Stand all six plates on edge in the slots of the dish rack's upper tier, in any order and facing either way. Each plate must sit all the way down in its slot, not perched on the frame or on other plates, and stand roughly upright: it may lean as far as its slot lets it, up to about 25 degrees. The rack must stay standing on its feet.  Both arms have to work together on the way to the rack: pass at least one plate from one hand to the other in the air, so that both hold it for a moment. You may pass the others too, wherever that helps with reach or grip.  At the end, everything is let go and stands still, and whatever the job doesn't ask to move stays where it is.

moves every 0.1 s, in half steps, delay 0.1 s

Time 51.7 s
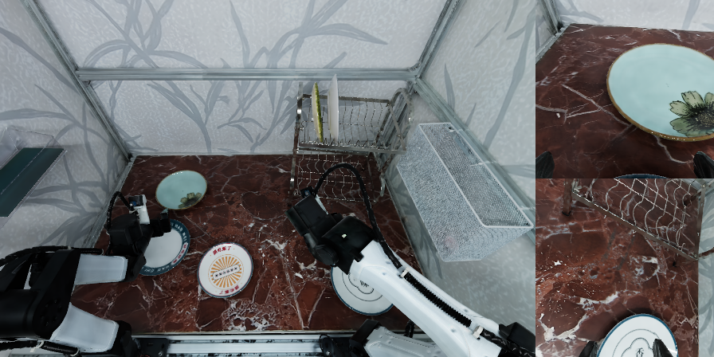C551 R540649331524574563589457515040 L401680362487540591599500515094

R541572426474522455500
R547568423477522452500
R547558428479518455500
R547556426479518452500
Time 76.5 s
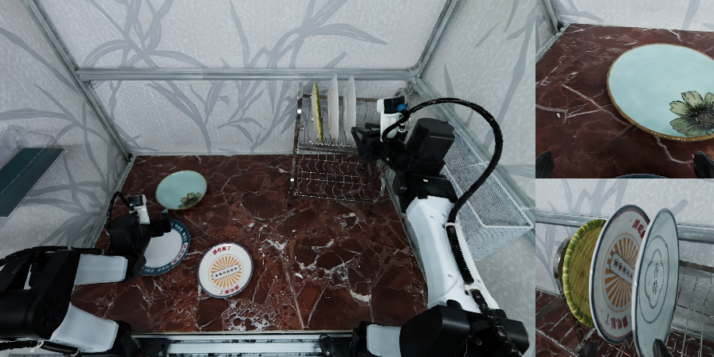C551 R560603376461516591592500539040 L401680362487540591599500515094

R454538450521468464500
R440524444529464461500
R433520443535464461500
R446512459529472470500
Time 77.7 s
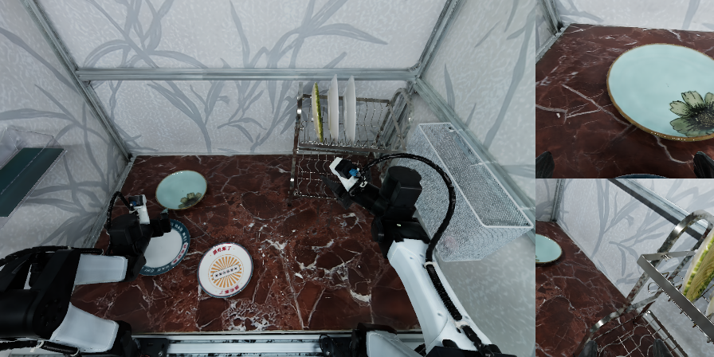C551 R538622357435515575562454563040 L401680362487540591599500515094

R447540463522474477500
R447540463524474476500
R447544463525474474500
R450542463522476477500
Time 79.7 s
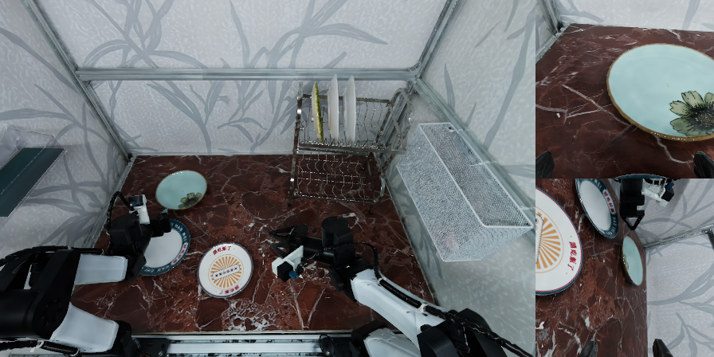C551 R500661325411531533486411544040 L401680362487540591599500515094

R468570461524478476500
R473564465519480477500
R475564465521480478500
R480558472521482478500
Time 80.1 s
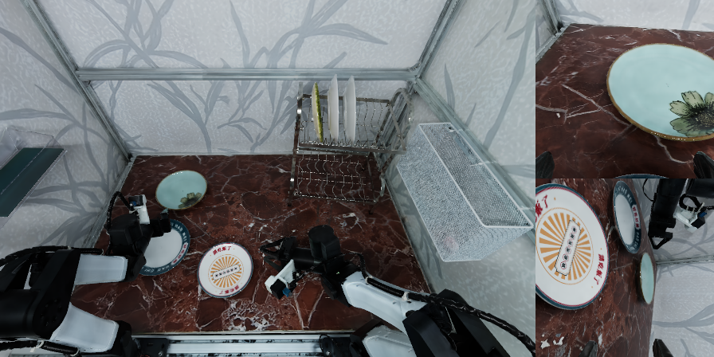C551 R495669320411536526473409532040 L401680362487540591599500515094

R481562471519482480500
R488548478514486483500
R493544485512488484500
R496540487513488487500
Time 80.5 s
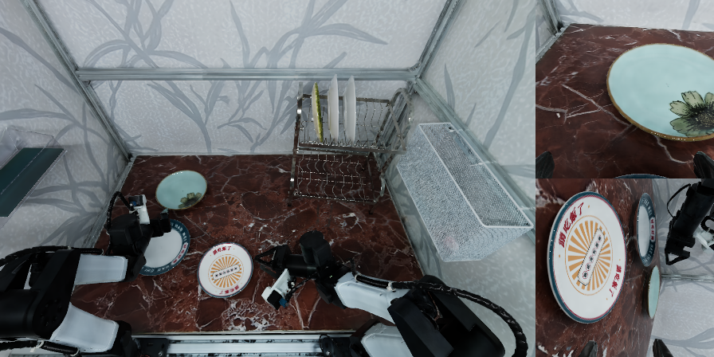C551 R493675316411541522463409522040 L401680362487540591599500515094

R494542486510488487500
R495540485508490489500
R495534485508490489500
R497534486505492489500
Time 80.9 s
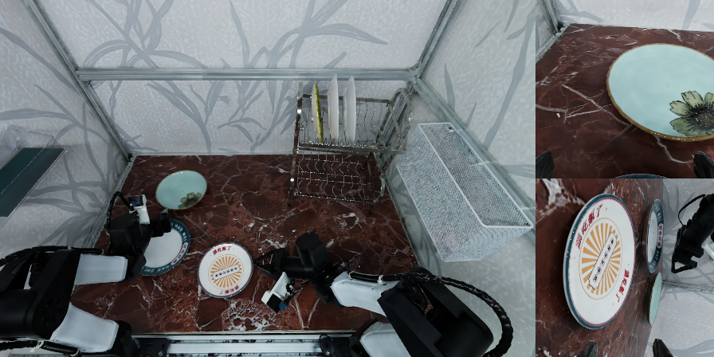C551 R491679315412543520459410515040 L401680362487540591599500515094

R498536487504492487500
R498536487503492489500
R500530489503494491500
R500522492501496493500
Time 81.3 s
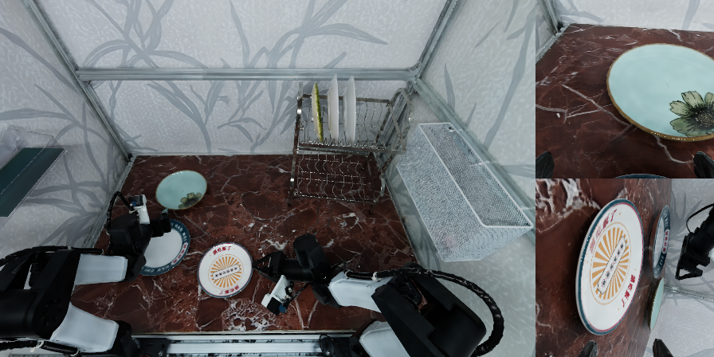C551 R491682314413546518455411511040 L401680362487540591599500515094

R500518492500496494500
R501518490497498494500
R501518490497498494500
R503518491497498494500
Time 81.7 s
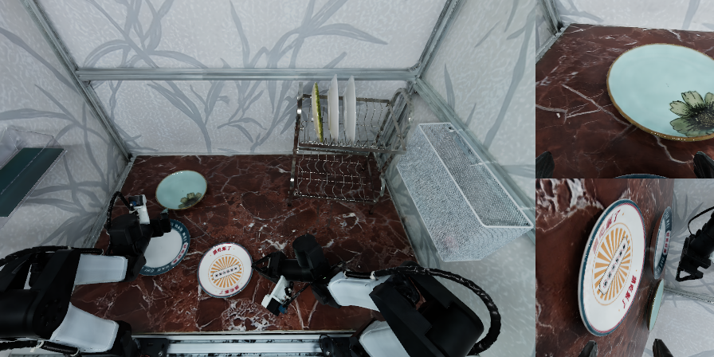C551 R491682314413546519455411509040 L401680362487540591599500515094

R503518491497498494500
R503514494
R503510494
R504508496
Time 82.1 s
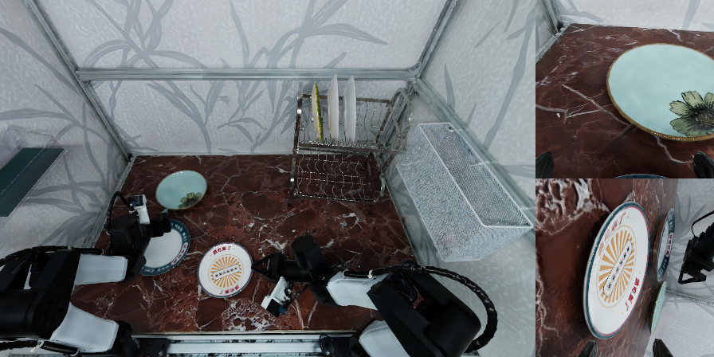C551 R491683314414547518454412509040 L401680362487540591599500515094

R504508496
R503506497
R503504497
hold
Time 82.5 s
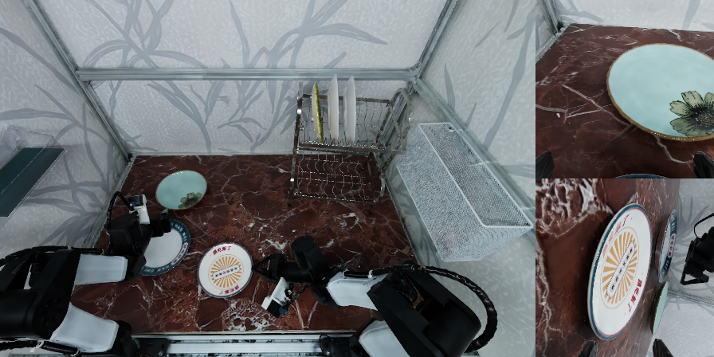C551 R491684313414548517453412510040 L401680362487540591599500515094

hold
hold
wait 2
R500512503
R499526504
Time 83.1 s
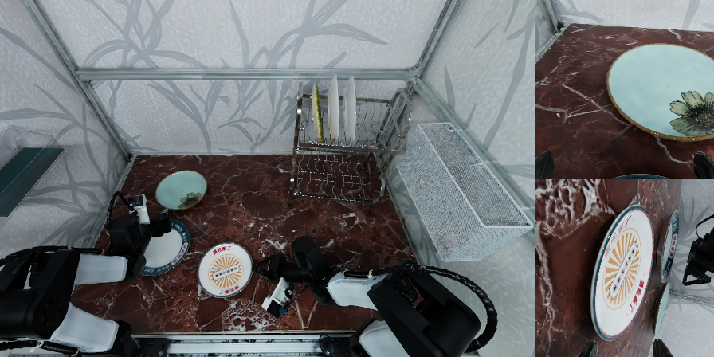C551 R491685313414549517452413510040 L401680362487540591599500515094

R497538506501500504500
R496532510506500506500
R485518516510500510500
R472508520514500511500
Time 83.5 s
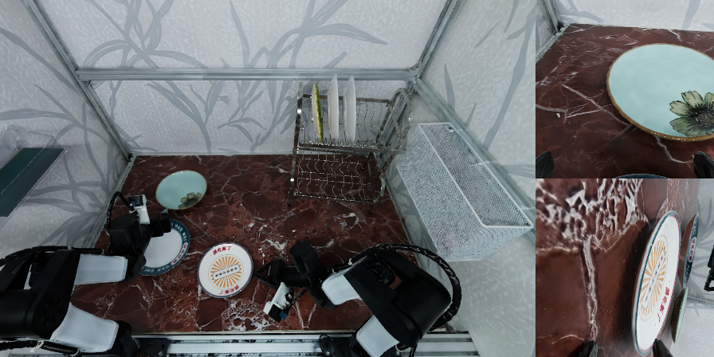C551 R492694312416552515450415514040 L401680362487540591599500515094

R464500520513500510500
R462500519506502506500
R469502515
R475504515
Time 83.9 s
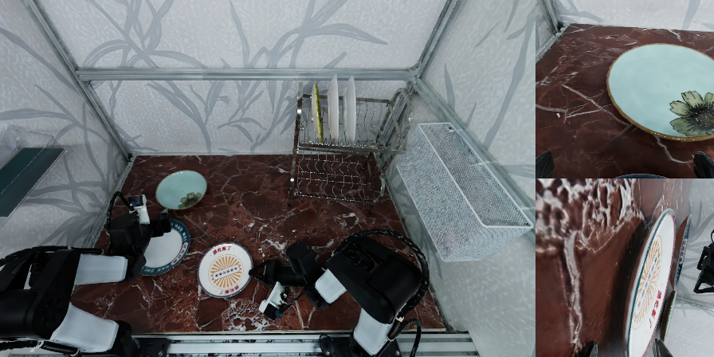C551 R487694313413547516454412508040 L401680362487540591599500515094

R478504515
R478504512
R478502512
R480500512
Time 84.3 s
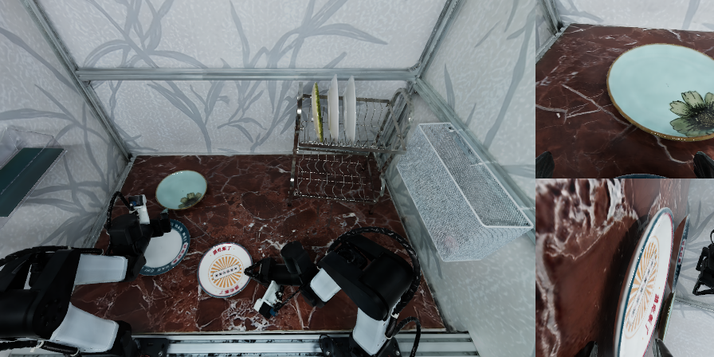C551 R484694314413547516454412508040 L401680362487540591599500515094

R480498512
R486498512
R489498509
R492498509
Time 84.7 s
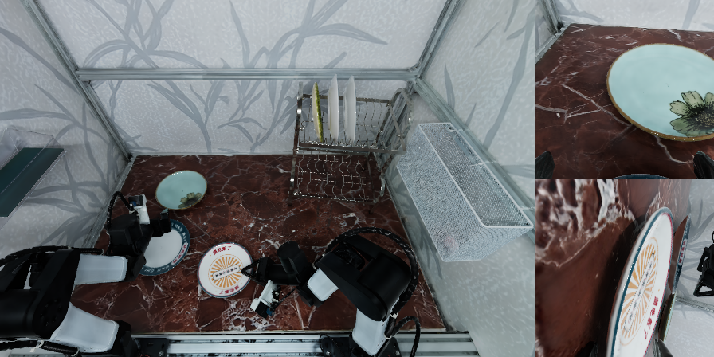C551 R483694315414548517453412509040 L401680362487540591599500515094

R492498509
R493498507
R493498507
R493498507
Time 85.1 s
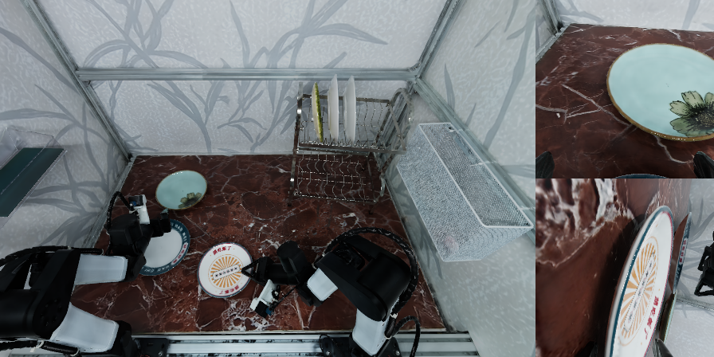C551 R482694315414548517453412509040 L401680362487540591599500515094

R494498506
R497498503
hold
hold
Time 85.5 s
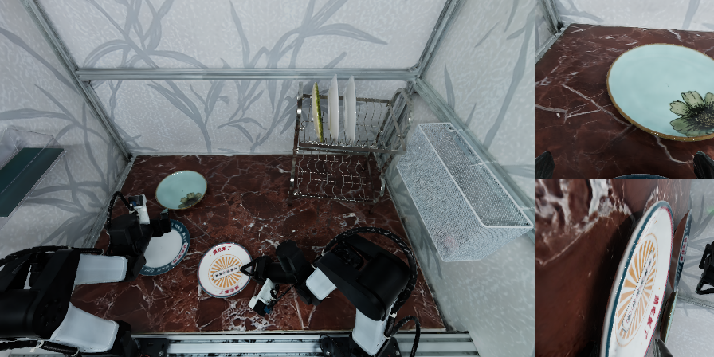C551 R482694316414548518453412510040 L401680362487540591599500515094

hold
R500498500501500501460 L507500504496502510460
R500498500501498501460 L514500511492504520460
R500496500501498501483 L519502515488506530466
R500492500 L524498521486508534485
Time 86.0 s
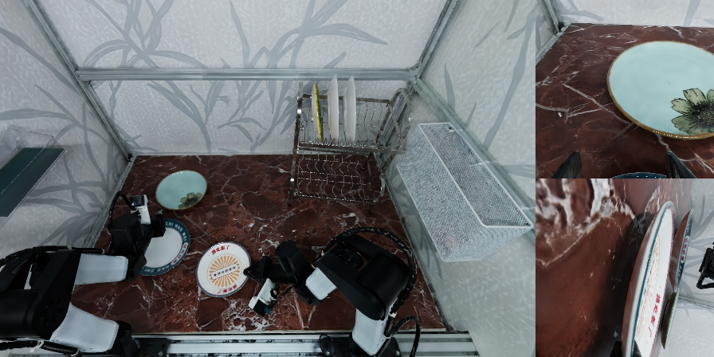C551 R482694316414548517453412511005 L403680363486541590599506513049

R500488500 L520502519485506536492
R500484500 L516508515481504537500
R500456500 L514512511481504534500
R500426500 L511514508482504533500
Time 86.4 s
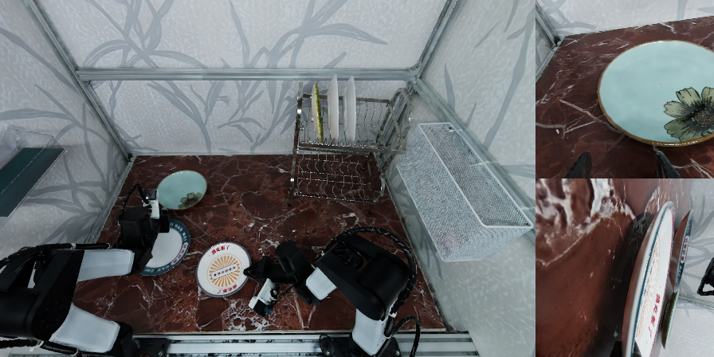C551 R482694315415549517452413511005 L407679366483542589597522508041

R499400501 L510514507484502529500
R492404509507498507496 L506514506486502523500
R495398514503506514496 L509510508486502523500
R503402514496512518496 L511508508486502526500
